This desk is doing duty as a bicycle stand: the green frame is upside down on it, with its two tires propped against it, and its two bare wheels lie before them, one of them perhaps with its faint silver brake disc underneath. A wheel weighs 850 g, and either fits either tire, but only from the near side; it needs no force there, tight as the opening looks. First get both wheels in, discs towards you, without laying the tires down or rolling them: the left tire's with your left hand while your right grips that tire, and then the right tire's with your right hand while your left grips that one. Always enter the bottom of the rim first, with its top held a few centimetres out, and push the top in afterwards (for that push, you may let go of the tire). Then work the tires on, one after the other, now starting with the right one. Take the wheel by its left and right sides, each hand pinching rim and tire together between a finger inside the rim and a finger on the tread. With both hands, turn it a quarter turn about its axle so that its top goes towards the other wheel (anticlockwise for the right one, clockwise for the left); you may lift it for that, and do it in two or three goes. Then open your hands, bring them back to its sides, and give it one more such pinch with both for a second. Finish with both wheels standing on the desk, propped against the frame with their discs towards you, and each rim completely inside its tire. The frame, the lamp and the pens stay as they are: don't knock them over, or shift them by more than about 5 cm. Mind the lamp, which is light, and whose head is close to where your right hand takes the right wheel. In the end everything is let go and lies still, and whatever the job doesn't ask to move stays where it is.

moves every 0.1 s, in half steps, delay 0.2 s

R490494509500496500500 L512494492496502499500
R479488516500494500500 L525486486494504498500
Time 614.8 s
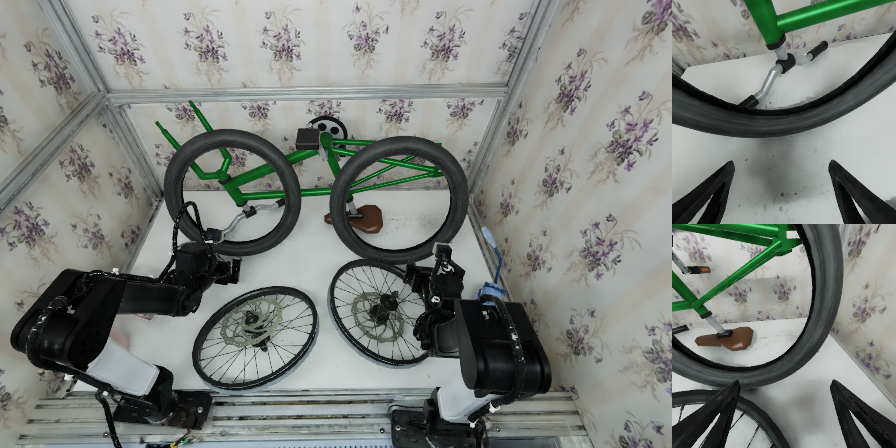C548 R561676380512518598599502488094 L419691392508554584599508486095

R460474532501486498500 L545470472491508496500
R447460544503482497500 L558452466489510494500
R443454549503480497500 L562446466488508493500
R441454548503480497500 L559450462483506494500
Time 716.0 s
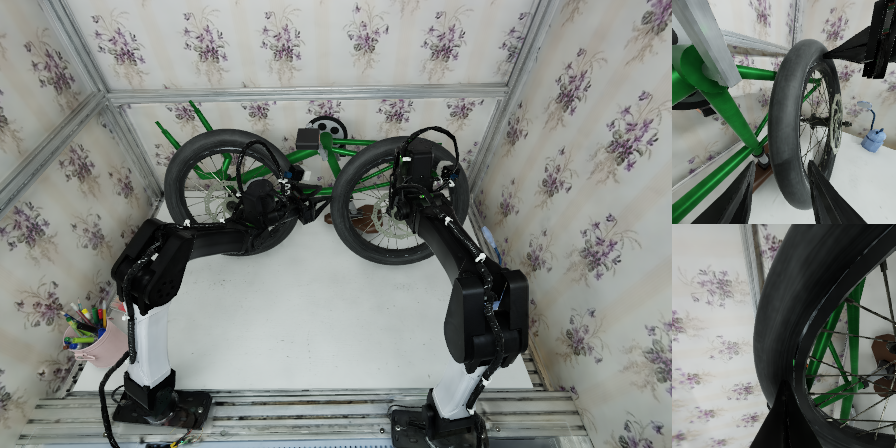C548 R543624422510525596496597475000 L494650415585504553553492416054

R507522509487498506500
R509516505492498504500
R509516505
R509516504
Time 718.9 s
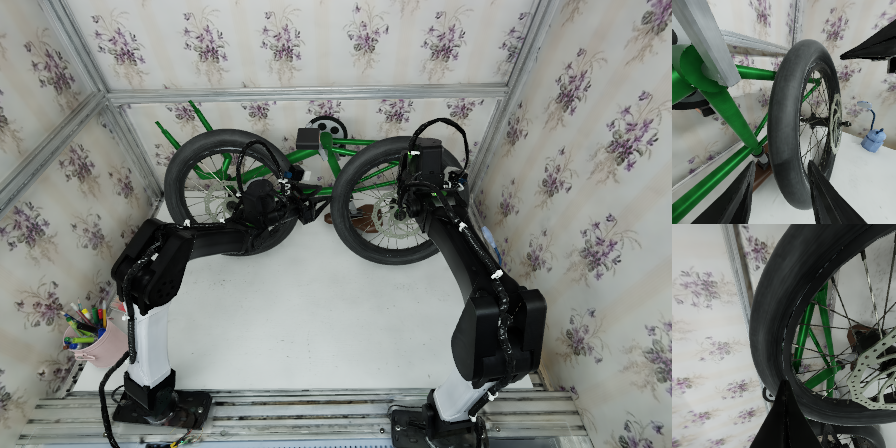C548 R544624414507534594493594466000 L494650415585504553553492416054

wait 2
R504500501500498496514 L500502500499496502500
R506504500500498489506 L503504499499490502500
R515508499498492476505 L504508495496478505500
R525512496498488465500 L507512492493468508500
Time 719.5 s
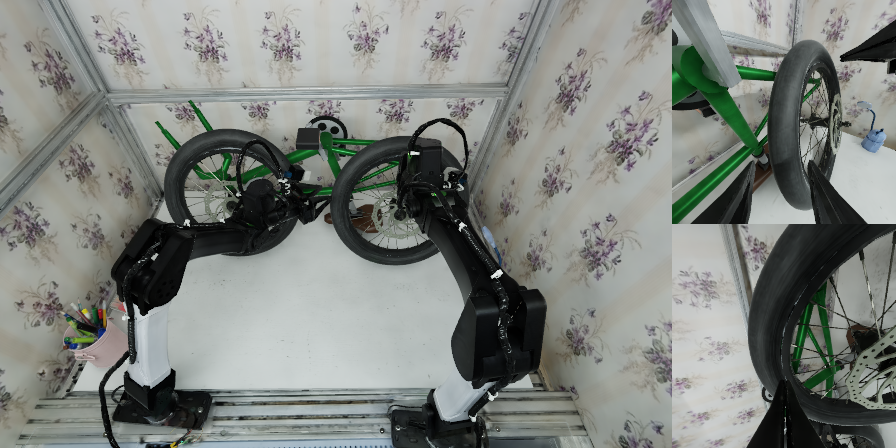C548 R544625414507534594494594466008 L493649415584504554554492416054

R531506497500484455507 L507516486489460511506
R536498496502482449506 L499512485487454512506
R536490496504480448509 L489504489489448513507
R533490497505478446506 L484502492489444513500
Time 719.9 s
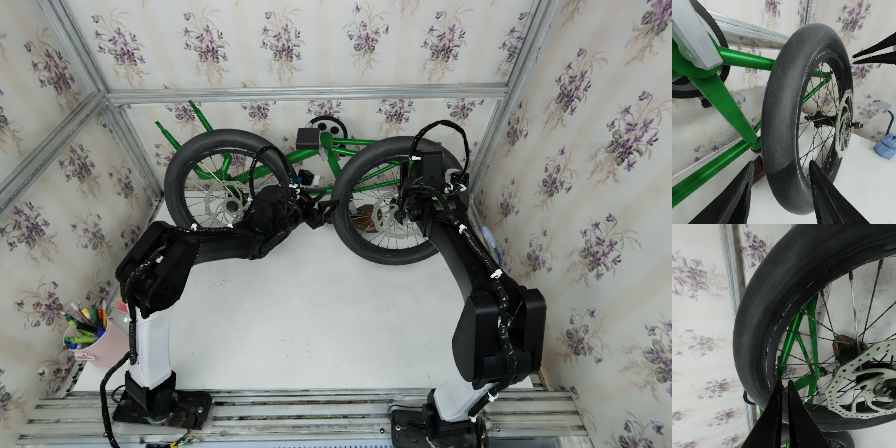C548 R548630412508538592517591461011 L499654413574512566567492427060

R533492497505476446509 L481506493489442513505
R532492499503476446506 L481506495489442513500
R530492499504474444508 L482498497489440513505
R530492499504474444506 L481490499491440512500
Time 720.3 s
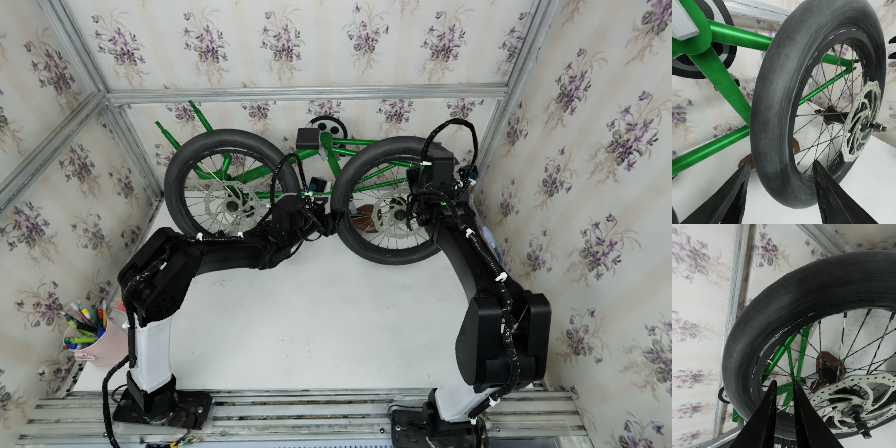C548 R553633411509538592539584461021 L501657410558521579581494442065

R531492497504474444509 L482500497489440513505
R530492499506476445506 L480522497485440516500
R530490499506476445508 L478542496483442517505
R529490498506474445506 L475550493482444519500
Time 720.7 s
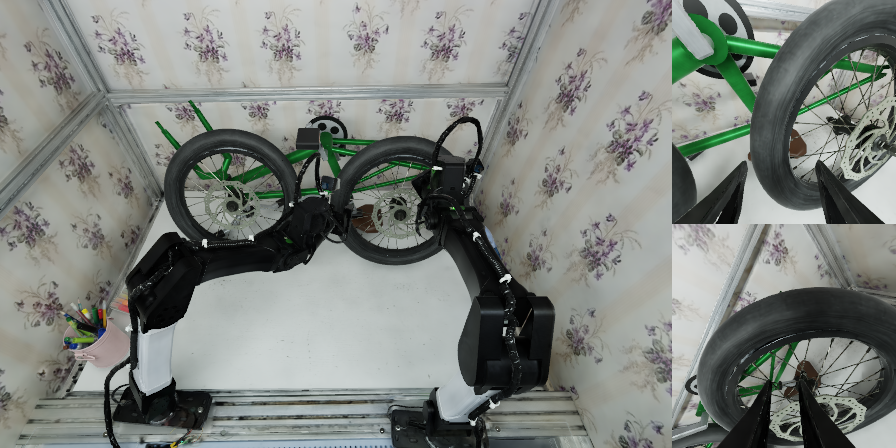C548 R558635410508539592563569465031 L504652408536524590593495464071

R530490499506474445509 L471544493485454518500
R530490499506474445506 L470530495488464515500
R530490499506474445508 L469522497493476512500
R530490499506474445506 L473516498496482509500
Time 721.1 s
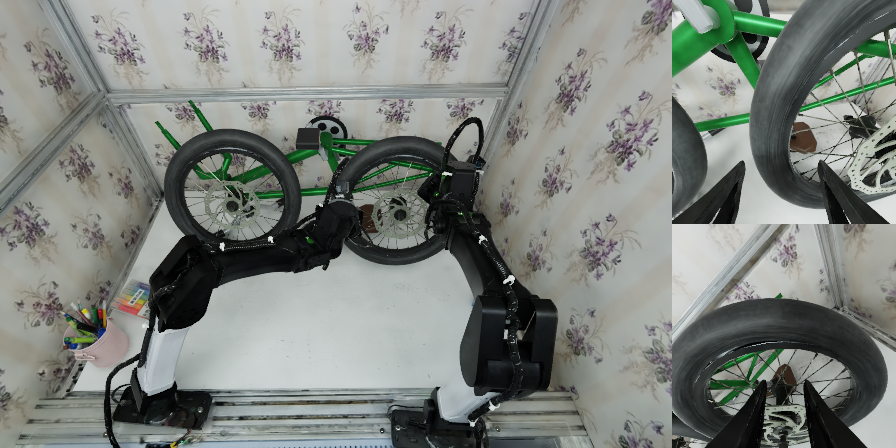C548 R564638409509539592582550471042 L505657407516532593599499483074

R530490499506474445509 L478516500496488509500
R529488498506474445506 L485512501497492507500
R529488498506474445508 L487510500498494506500
R529490498506474445506 L490508498499496504500
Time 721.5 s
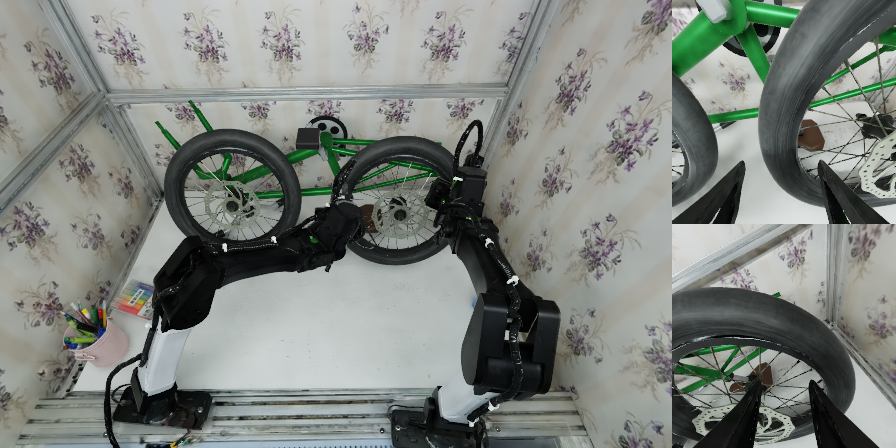C548 R569641409509539592594526480052 L502658407510533594599501489074

R529490498506476445509 L494506500
R529492498506476445506 L496506499
R528490500505476446508 L498504499
R526490499506476451506
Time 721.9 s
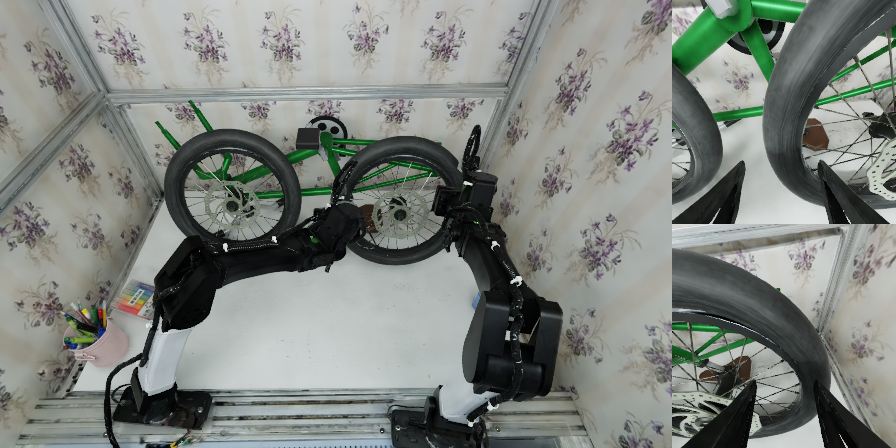C548 R574643408509539592599501490062 L501658407508534594600502491074

R521488501507480460500
R516492502505482463505
R514492503506482468505
R516492504505484470500
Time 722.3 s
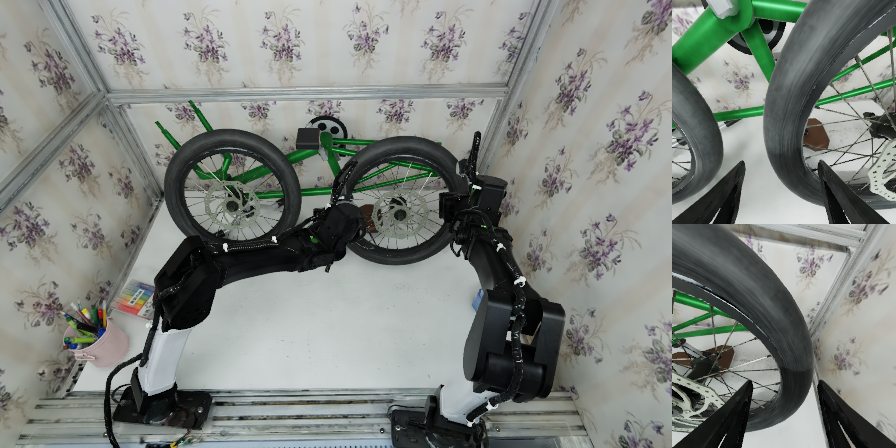C548 R577644407509538592598480498070 L501658407508534594600502491074

R516494504505486474500
R514496503504488478500
R511500504503488480500
R509498505505490487500
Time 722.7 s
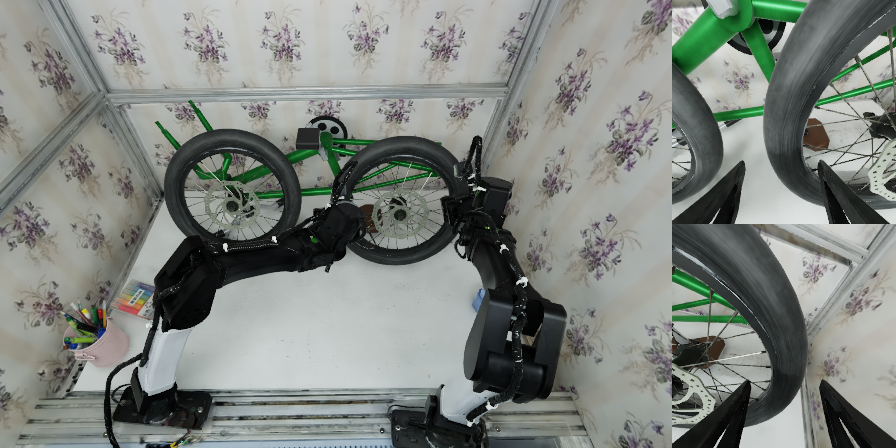C548 R579644406509537593594467504072 L501658407508534594600503491074

R507498505505492493500
R504496506505494498500
R502496505504496500500
R502498505
